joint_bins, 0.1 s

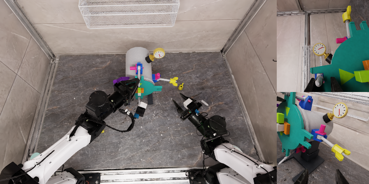R joints 17 70 12 60 -19 -15, 318 -159 200, 82 57 2, 55 -79 27, 40. L joints -32 79 46 30 14 95, 354 27 289, 68 -73 -5, 0 8 -100, 21. Camera 33 30 838, 45 -2 -89, -4 -100 0

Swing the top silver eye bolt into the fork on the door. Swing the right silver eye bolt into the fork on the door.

125 132 128 134 124 115 111 128 128 128 128 128 128 57
